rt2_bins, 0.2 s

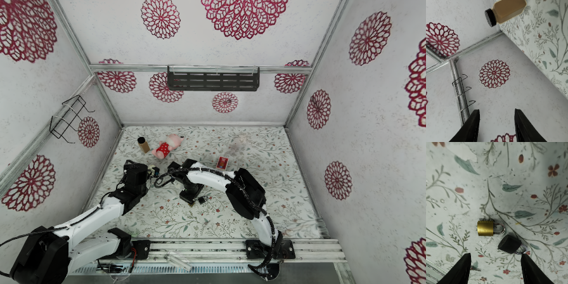R 211 29 64, -1 -2 -100, 86 -51 1, 57. L 306 323 186, 78 57 -25, -44 22 -87, 39. Camera -135 -57 878, 65 -1 -76, 0 -100 1

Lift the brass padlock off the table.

0 127 132 116 129 127 127 104 128 128 128 128 127 128 148
